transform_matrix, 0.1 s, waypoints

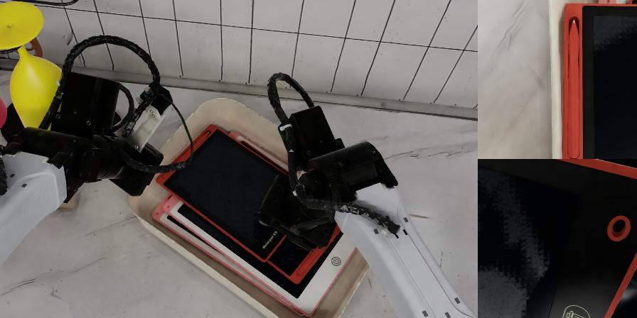R 474 -5 40, 9 30 -95, -31 -90 -31, 43. L 541 205 76, 49 -29 -82, -49 -87 1, 3. Camera 160 24 766, 50 6 -86, 13 -99 1
right matrix: 0.947 -0.308 0.086 0.474 -0.320 -0.900 0.296 -0.005 -0.014 -0.308 -0.951 0.040; gripper: 0.043
left matrix: 0.718 -0.494 0.490 0.541 -0.402 -0.869 -0.287 0.205 0.568 0.009 -0.823 0.076; gripper: 0.003

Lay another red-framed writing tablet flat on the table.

right matrix: 0.962 -0.234 0.139 0.485 -0.271 -0.879 0.392 0.021 0.030 -0.415 -0.909 0.052; gripper: 0.044
left matrix: 0.720 -0.491 0.491 0.541 -0.402 -0.871 -0.282 0.204 0.566 0.005 -0.825 0.077; gripper: 0.000
